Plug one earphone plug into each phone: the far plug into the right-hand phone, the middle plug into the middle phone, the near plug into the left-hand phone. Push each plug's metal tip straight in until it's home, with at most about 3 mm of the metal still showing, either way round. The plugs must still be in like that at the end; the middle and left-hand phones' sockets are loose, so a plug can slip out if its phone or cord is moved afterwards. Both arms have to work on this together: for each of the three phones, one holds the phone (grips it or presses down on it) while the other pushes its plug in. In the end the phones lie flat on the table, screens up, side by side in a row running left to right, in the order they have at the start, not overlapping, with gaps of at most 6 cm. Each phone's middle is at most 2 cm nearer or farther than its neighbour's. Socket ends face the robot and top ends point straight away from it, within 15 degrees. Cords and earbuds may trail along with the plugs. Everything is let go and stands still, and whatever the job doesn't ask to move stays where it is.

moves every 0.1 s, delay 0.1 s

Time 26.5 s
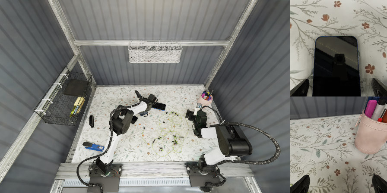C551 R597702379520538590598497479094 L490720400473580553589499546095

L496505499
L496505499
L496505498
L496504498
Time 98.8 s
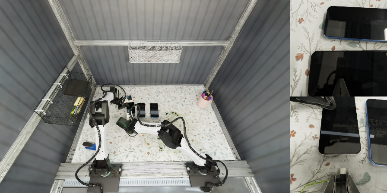C551 R470721370495568573599495511018 L463720402565575511513504401000

R500488502504503500490 L498505493496500502500
R499489503504503500490 L498505494497500502500
R499491504504503501490 L498505494497500502500
R499494506504503500490 L498505494497500502500
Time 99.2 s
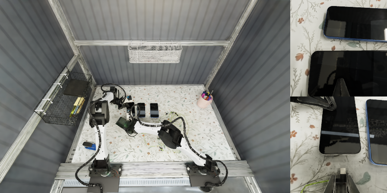C551 R470720370495568573599495511018 L463720402565575511513504401000

R500497506503502500490 L498505493496500502500
R499498506503502500490 L498505493496500502500
R499500505503502500490 L499505493496500502500
R499500506503502500490 L498505494497500502500
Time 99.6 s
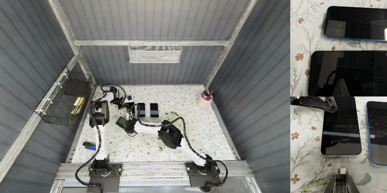C551 R469720370495568573599496511018 L463720402565575511513504401000

R499500506503502500490 L498505494497500502500
R499501505503502499490 L498505493496500502500
R499501504503502499490 L498505493496500502500
R499501504503502499490 L498505494497500502500
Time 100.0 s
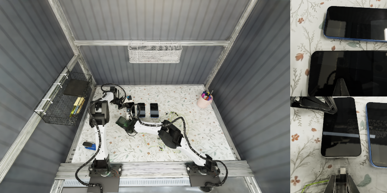C551 R469719371494568573599497511018 L463720402565575511513503401000

R502503502502502498490 L498505494497500502500
R503504502502502498490 L498505493496500502500
R503502501502502498490 L498505494496500502500
R502499501 L498505494497500502500
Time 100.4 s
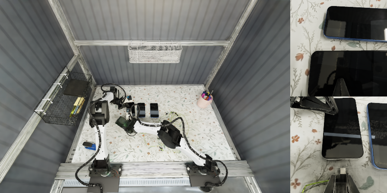C551 R469720371495567574599496510018 L463720402565575511513504401000

R501498500 L498505493497500502500
R501498500 L498505493496500502500
L498505493496500502500
L498505494497500502500
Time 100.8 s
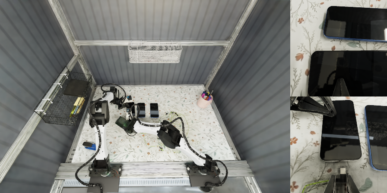C551 R469720372496566575600495509018 L463720402565575511513504401000

L498505494497500502500
L498505493496500502500
L498505494497500502500
L498505494497500502500
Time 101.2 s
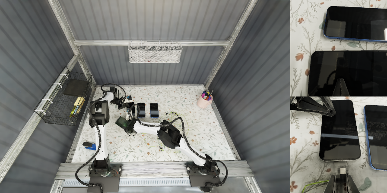C551 R469720372497566575600495508018 L463720402565575511513503401000

R498500501500498501490 L498505493496500502500
R497500502500497501490 L498505493496500502500
R495501503500497501490 L498505493497500502500
R494502503500497501490 L498505494497500502500
R494502503 L498505494496500502500
R494502503 L498505494497500502500
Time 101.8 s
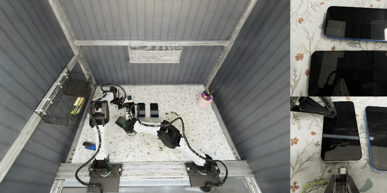C551 R469720372496565576599495509018 L463720402565575511513503401000

R494502503 L498505494497500502500
R495502503 L498505493496500502500
R496503503 L498505493496500502500
R497504502 L498505494497500502500
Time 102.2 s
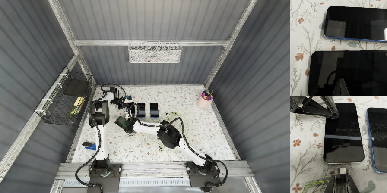C551 R468719373495565576599496509018 L463720402565575511513503401000

R498504502 L498505494497500502500
R498503502 L498505493496500502500
R498503502 L498505493496500502500
R497503501 L498505494497500502500
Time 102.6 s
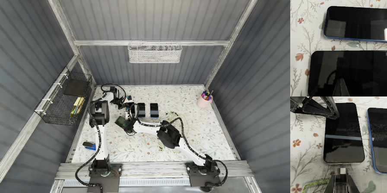C551 R468720373495565576599496510018 L463720402565575511513503401000

R497502500 L498505494497500502500
R497501500 L498505493497500502500
R498500500 L499505493496500502500
L498505493496500502500
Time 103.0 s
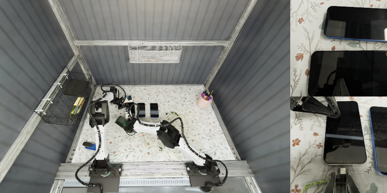C551 R467721373494566575599496511018 L463720402565575511513503401000

L498505494496500502500
L499505494497500502500
L498505494497500502500
R501500501 L498505493496500502500
R501500502 L498505494497500502500
R502500503 L498505494497500502500
R503500504 L498505494496500502500
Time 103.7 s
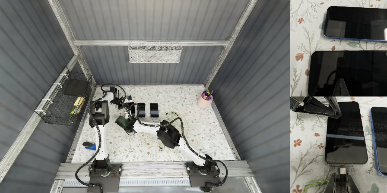C551 R467720374494566575599496511018 L463720402565575511513503401000

R503500504 L498505493496500502500
R503500503500501500490 L498505494497500502500
R503500502 L499505493497500502500
R502500502 L498505494497500502500
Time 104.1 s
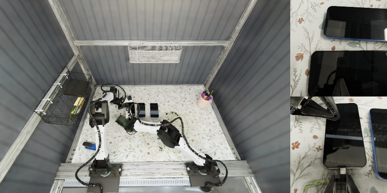C551 R468720375494566575599497511018 L463720402565575511513503401000

R503500502 L498505493496500502500
R503500502 L498505494496500502500
R503500502 L499505493497500502500
R503500502 L498505494497500502500
R503500502 L498505494496500502500
R503500502 L498505493496500502500
R503500501 L499505493497500502500
R502500501 L499505493497500502500
R502500501 L498505494496500502500
R502500501 L498505494496500502500
R502500501 L498505494497500502500
R502500501 L498505494497500502500
R502500501 L498505493496500502500
R502500501 L498505493496500502500
R502500501 L498505494497500502500
R502500501 L498505494497500502500
R503500501 L498505493496500502500
R504501500499501498490 L498505494497500502500
R504500500 L498505494497500502500
R504499500 L498505493496500502500
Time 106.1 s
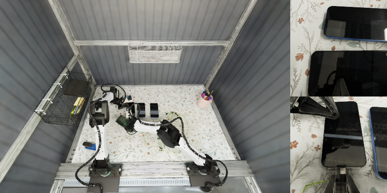C551 R468721375494566575599497511018 L463720402565575511513503401000

R505499500 L498505493497500502500
R505499501500501497490 L498505494497500502500
R505499501500501497490 L499505493496500502500
R505499501500501497490 L498505493496500502500
R505499501500501497490 L498505493497500502500
R505499501 L498505494497500502500
R505499501 L498505494496500502500
R505499501 L498505493496500502500
R503499500 L498505493497500502500
L498505493497500502500
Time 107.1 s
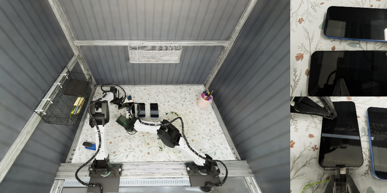C551 R469721375496566575599495510018 L463720402565575511513504401000

L498505493496500502500
L498505494496500502500
L498505493496500502500
L498505493497500502500
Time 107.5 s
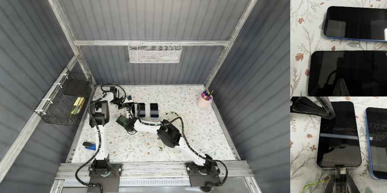C551 R470721375497566575599494510018 L463720402565575511513504401000

L498505494497500502500
R498494495500500502490 L498490493496500502500
R498489490501499503490 L498475493496500502500
R498484485501499505490 L498460494497500502500
R497484486501499505490 L498462496
R492485483502498507490 L500458503503500499500
R488485481503497509490 L501456508506500498500
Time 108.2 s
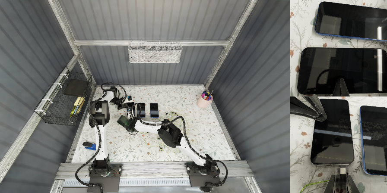C551 R473721374498566575599492509018 L462719398562579504513495401000

R488485483503498509490 L508459513508505493500
R485484485503497509490 L516464516509510488500
R482484487502497508490 L522472516509514484500
R483484487502497508490 L527480510507516481500
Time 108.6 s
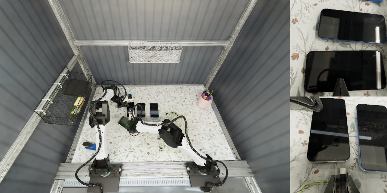C551 R474721373498565576599494508018 L463715400563578501509494401000

R482487490502497507490 L521484505506512484500
R482490493502497507490 L515482504507508487500
R484493496501497506490 L509481505508504490500
R486495500501498506490 L507487507508502492500
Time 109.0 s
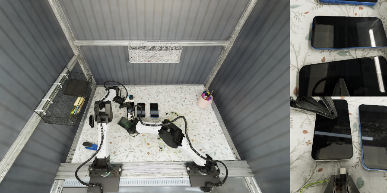C551 R473720372496564576600496509018 L468719400569572493498493400000

R487497501501498505490 L506492508507502492500
R488498501501498505490 L506496508507502493500
R487499500500497504490 L506498508507502495500
R488500499500497504490 L506498508507502495500
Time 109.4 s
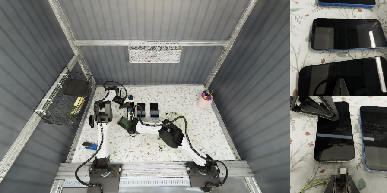C551 R472720372495564577600497509018 L468719400571570494498493400000

R488501499500497504490 L506501508507502496500
R488501499500497503490 L506504508507502497500
R489502499500497503490 L506507508507502497500
R489503499499497503490 L506510508507502498500
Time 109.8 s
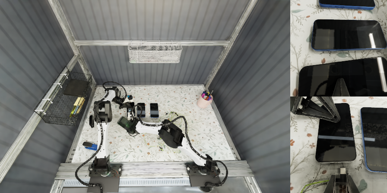C551 R471720373495563577600498509018 L468719400574567494498493400000

R489503499499497503490 L506510507506503500500
R490503499499498503490 L506510507507503501500
R490503499499498503490 L506509507507503502500
R491504499499498502490 L506510507507503502500
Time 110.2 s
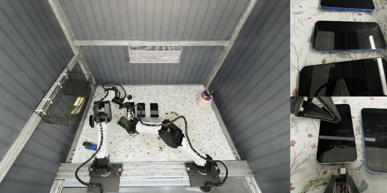C551 R471719373494563577600499509018 L468719400576565495499493400000

R493507498 L506509507507504502500
R496508497 L506509507507504503500
R499507497 L506509507507504503500
R500503498 L506509507507504503500
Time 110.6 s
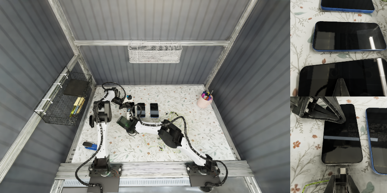C551 R469720373492563577599501510018 L468719400576564495499493400000

L506509507507504503500
L506509507507504503500
R499499500502499499490 L505509506506503503500
R497499501503499499490 L503509505505503502500
R497499501504499498490 L502510504505503502500
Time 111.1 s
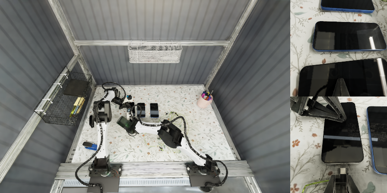C551 R469720373491563577599500511018 L468719400576564495499493400000

R497500501504500497490 L501510503504503502500
R498500501505500497490 L501510503504502502500
R498499500505500497490 L500510502504502502500
R498498499505501498490 L500510503504502502500
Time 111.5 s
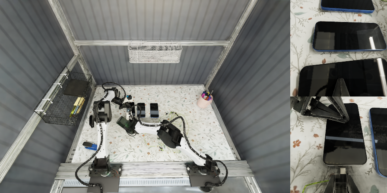C551 R468721374491562578599499512018 L468719400577564495500493400000

R499499499504501498490 L500510502504503503500
R499499498504501498490 L499510502504503504500
R499498498503501499490 L500510502504503504500
R499498499503501499490 L500510502504503504500
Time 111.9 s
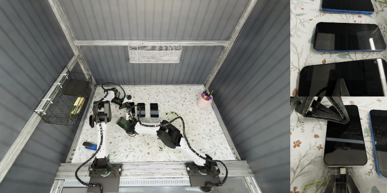C551 R468721374492561579599498512018 L468719400578563496500493400000

R499499499 L500510502504503504500
R499498499 L499510502504503504500
L500510502504503504500
L500510502504503504500
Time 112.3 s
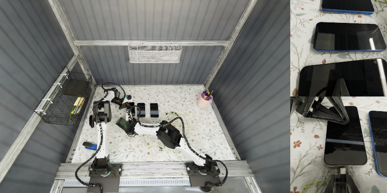C551 R467721374493559580599496511018 L468719400578563496500493400000

L500510502504503504500
L499510502504503504500
L500510502504503504500
L500510502504503504500
L500510502504503504500
R501500501 L500510502504503504500
R501500502 L500510502504503504500
R502501503499500500490 L500510502504503504500
R502501504 L500510502504503504500
R503501505 L500510502504503504500
R503501505 L500510502504503504500
R504501505499501501490 L500510502504503504500
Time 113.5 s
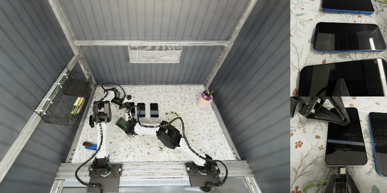C551 R467720374493559581599496512018 L468719400578563496500493400000

R504501505 L500510502504503504500
R504502505 L500510502504503504500
R504502505 L500510502504503504500
R504502505 L500510502504503504500
R504502505 L500510502504503504500
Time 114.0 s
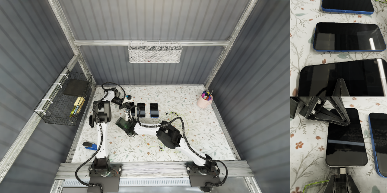C551 R467720374493559581599496512018 L468719400578563496500493400000

R504502504 L500510502504503504500
R504502504 L500510502504503504500
R502502502 L500510502504503504500
R502502502 L500510502504503504500
R502502502 L500510502504503504500
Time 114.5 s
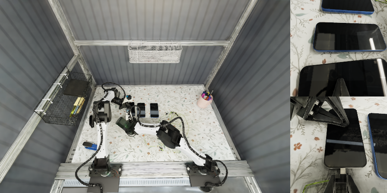C551 R467720375493559581599497511018 L468719400578563496500493400000

R502502501 L500510502504503504500
R503502501 L499510502504503504500
R503502501499501499490 L499510502504503504500
R504502501 L500510502504503504500
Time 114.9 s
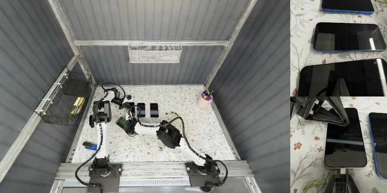C551 R467721375493559580599497512018 L468719400578563496500493400000

R504502501 L500510502504503504500
R505502501 L499510502504502504500
R505502501 L499510502504502504500
R505502501 L500510502504503504500
R505502501 L499510502504503505500
R505501501 L499510502504503505500
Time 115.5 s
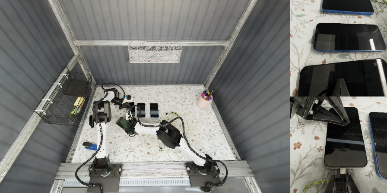C551 R467721375492560580599497512018 L468719400579562496500494400000

R505502501 L499510502504503505500
R505501501 L499510502504503505500
R504501501 L499510502504503505500
R504501501 L499510502504503505500
R504500501 L499510502504503505500
R503500501 L499510502504503505500
R504500500500501497490 L498511502504503505500
R506500500500501496490 L496512502504503505500
R507499500500501496490 L496513502504503505500
R507499500501502495490 L495514502503503505500
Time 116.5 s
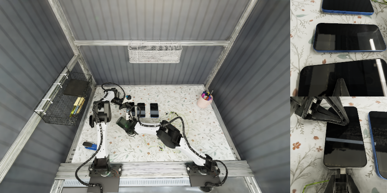C551 R468721375492560580599497511018 L468719400579562496500494400000

R508499500501502495490 L495514502503503505500
R508498501501502495490 L495514502503503505500
R508498501501502495490 L495514502503502506500
R508498501501502495490 L495514502503502506500
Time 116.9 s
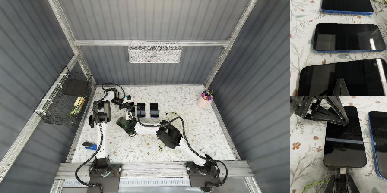C551 R468721375493560580599498511018 L468719400579562496499494400000

R508498501501502495490 L495514502503502505500
R507498500501502495490 L495514502503502505500
R506498500501501496490 L495514502503502506500
R503499500 L495514502503502506500
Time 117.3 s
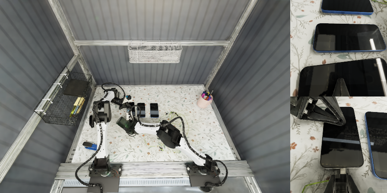C551 R469721375495560580599495510018 L468719400579562496499494400000

L494514502503502506500
L494514502503502506500
L494514503503502506500
L494514503503502506500
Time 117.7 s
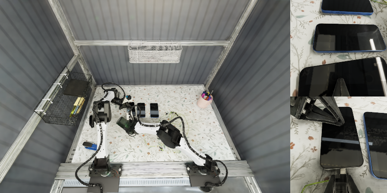C551 R470721375496559580599494509018 L468719400579561496499494400000

L494514503503502506500
L494514503503502506500
L494514503503502506500
L494514503503502506500
L494514503503502506500
L494514503503502506500
R498499499 L494514503503502506500
L494514503503502506500
R499500500 L494514503503502506500
R498500501 L494514503503502506500
R498500501 L494514503503502506500
R498500502 L494514503503502506500
R498500503 L494514503503502506500
R497500504 L494514503503502506500
R496500506 L494514503503502506500
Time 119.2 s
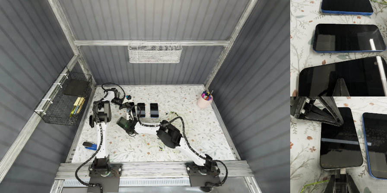C551 R470721375497559580599492509018 L468719400579561496499494400000

R496501507 L494514503503502506500
R495501508 L494514503503502506500
R494501509 L494514503503502506500
R494501509 L494514503503502506500
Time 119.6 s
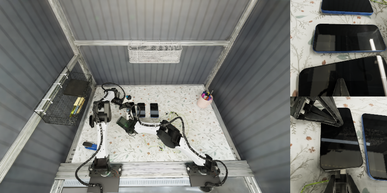C551 R471720376498560580599490509018 L468719400579561496499494400000

R494501508500500503490 L493514503503502506500
R494501506500500503490 L494514503503502506500
R493501506500500504490 L493514503503502506500
R493501506500500504490 L493514503503502506500
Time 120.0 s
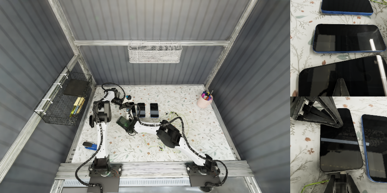C551 R471720376499560580599489509018 L468719400579561496499494400000

R493501506500500504490 L493514503503502506500
R494501504500499504490 L493514503503502506500
R494501500500499503490 L493514503503502506500
R494501500500499503490 L493514503503502506500
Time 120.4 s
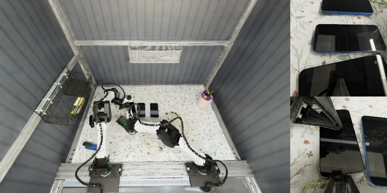C551 R471720378499560580599490508018 L468719400579561496499495400000

R494501500500499503490 L493514503503502506500
R494500500499500504490 L493514503503502506500
R492500499499500504490 L493514503503502506500
R490500499499499504490 L493513503503502506500
R488501499499499504490 L493514503502502506500
R487501499499499505490 L493514503502502506500
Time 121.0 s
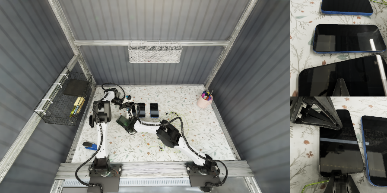C551 R471720378500560580599489508018 L468719400579561496499495400000

R486500499499499505490 L493514502502502506500
R487500498499499505490 L493514502502501506500
R487500498499499506490 L494514502502501506500
R488500498500499506490 L493514502502501506500
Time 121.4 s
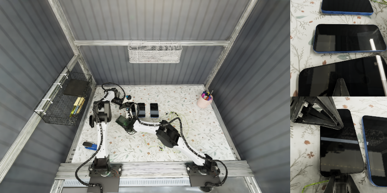C551 R470721378501560580599489508018 L468719400579561496499495400000

R488500498500498506490 L493514502502501506500
R488500498500498506490 L494514502502501506500
R488500498500498506490 L494514502502501506500
R488500498500498506490 L493514502502501506500
R488500498500498506490 L494514502502502506500
R488500498500498506490 L494514502502502506500
R491500497500499504490 L494514502502501506500
R494500496500499502490 L493514502502501506500
R495500496 L493514502502501506500
R496500496500499500490 L494514501502501506500
R497500495 L494514502502501506500
R497500496 L494514502502502506500
R498500496 L494514502502502507500
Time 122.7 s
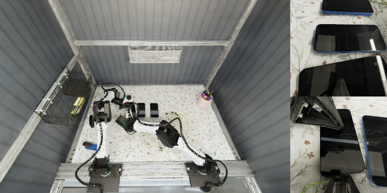C551 R470721378501560580599489507018 L468719400579561496499495400000

R497500496 L493514502502502507500
R497500495 L493514502502502507500
R497500495 L493514502502502507500
R497500495 L493514502502502507500
R498500496 L493514502502502507500
R498500496 L494514502502502507500
R498500496 L493514502502502507500
R498500497 L493514502502502507500
R499500498 L493514502502502507500
L494514502502502507500
R500500499499500499514 L494514502502502507500
R500500499499500499512 L493514502502502507500
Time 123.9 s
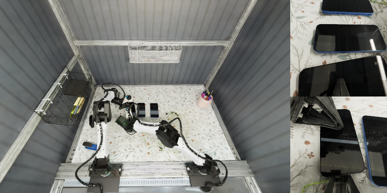C551 R470721378501560580599489507018 L468719400579561496499495400000

R500500499499499499510 L493514502502502507500
R497501498 L494514501502502507500
R497501498 L494514501502502507500
R497501498 L493514501502502507500
R498486499 L494514501502502507500
R498471499 L494514501502502507500
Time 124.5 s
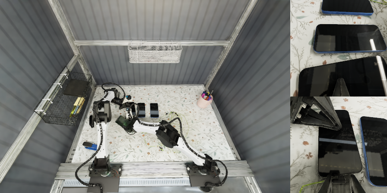C551 R470720378502559580599488507029 L468719400579561496499495400000

R498471499 L494514501502502507500
R501474500 L493514501502502507500
R503478500 L494514501502502507500
R504480500 L494514501502502507500
